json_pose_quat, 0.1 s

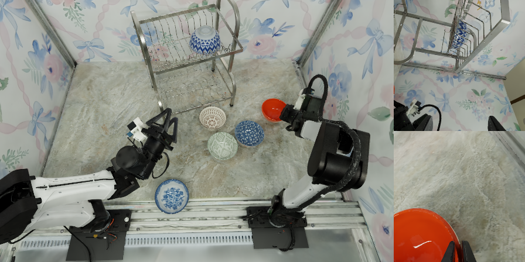R 409 -418 63, 75 -8 -66, -31 -92 -24, 8. L 257 48 269, 88 -44 15, -3 27 96, 53. Camera -105 -19 836, 48 -2 -88, -2 -100 1
{"right": {"position": [0.409, -0.418, 0.063], "rotation": [0.044, -0.889, 0.196, -0.412], "gripper": 0.008}, "left": {"position": [0.257, 0.048, 0.269], "rotation": [0.688, 0.510, 0.404, 0.319], "gripper": 0.053}}

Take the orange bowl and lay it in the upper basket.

{"right": {"position": [0.411, -0.418, 0.071], "rotation": [0.043, -0.886, 0.195, -0.419], "gripper": 0.000}, "left": {"position": [0.258, 0.049, 0.269], "rotation": [0.689, 0.510, 0.405, 0.320], "gripper": 0.054}}
